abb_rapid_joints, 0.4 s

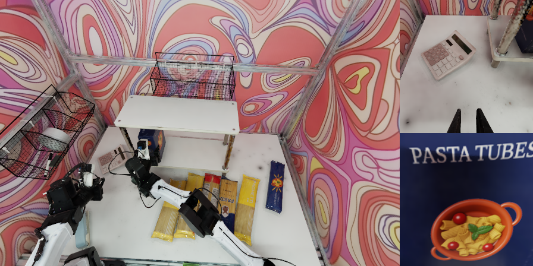R joints 58 157 131 20 59 4, 476 183 161, 100 -3 -4, -3 -100 1, 66. L joints 22 51 24 -6 19 12, 294 361 145, 85 0 -52, 0 -100 0, 15. Camera -61 -64 861, 68 2 -74, 5 -100 2
T_ROB_R: MoveAbsJ [58.0,157.1,131.1,20.3,59.4,4.2], vmax, fine, tool0;
T_ROB_R: g_MoveTo 65.6;
T_ROB_L: MoveAbsJ [21.7,50.8,24.1,-6.4,18.9,12.3], vmax, fine, tool0;
T_ROB_L: g_MoveTo 14.6;

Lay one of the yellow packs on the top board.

T_ROB_R: MoveAbsJ [59.6,154.8,125.8,21.5,61.3,3.8], vmax, fine, tool0;
T_ROB_R: g_MoveTo 84.4;
T_ROB_L: MoveAbsJ [23.9,47.7,22.4,-5.0,24.8,25.0], vmax, fine, tool0;
T_ROB_L: g_MoveTo 87.1;
